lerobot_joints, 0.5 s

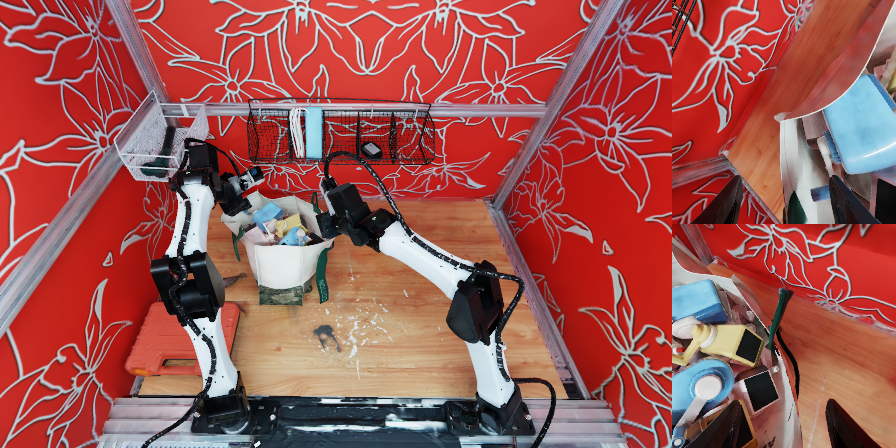R joints 44 123 116 -32 12 9, 456 85 226, 70 38 -61, 48 -88 0, 60. L joints 12 119 122 -57 19 68, 527 345 234, 60 -22 -77, -74 -52 -43, 61. Camera -135 67 880, 65 0 -76, 0 -100 0
{"right_j1.pos": 43.8, "right_j2.pos": 122.9, "right_j3.pos": 116.0, "right_j4.pos": -31.7, "right_j5.pos": 12.3, "right_j6.pos": 9.5, "right_grip.pos": 66, "left_j1.pos": 12.1, "left_j2.pos": 118.9, "left_j3.pos": 121.8, "left_j4.pos": -57.1, "left_j5.pos": 18.9, "left_j6.pos": 67.6, "left_grip.pos": 66}

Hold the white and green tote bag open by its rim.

{"right_j1.pos": 43.0, "right_j2.pos": 127.4, "right_j3.pos": 115.2, "right_j4.pos": -24.4, "right_j5.pos": 11.2, "right_j6.pos": 7.7, "right_grip.pos": 65, "left_j1.pos": 10.2, "left_j2.pos": 119.4, "left_j3.pos": 115.9, "left_j4.pos": -46.5, "left_j5.pos": 16.6, "left_j6.pos": 65.0, "left_grip.pos": 66}
